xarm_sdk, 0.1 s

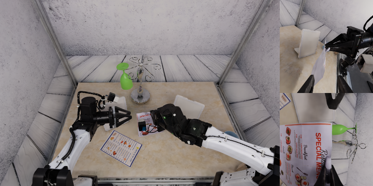R 282 7 285, 74 46 -49, 49 12 86, 8. L 269 123 284, 16 -98 -10, -84 -19 51, 38. Camera -131 73 903, 66 -1 -75, -1 -100 0
right.set_servo_cartesian([282.3, 7.3, 284.8, 119.7, -7.8, 117.4])
right.set_gripper_position(77)
left.set_servo_cartesian([269.2, 122.7, 284.4, 100.7, -59.1, 0.1])
left.set_gripper_position(358)

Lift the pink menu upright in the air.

right.set_servo_cartesian([282.4, 6.8, 285.8, 119.4, -8.2, 117.4])
right.set_gripper_position(0)
left.set_gripper_position(354)
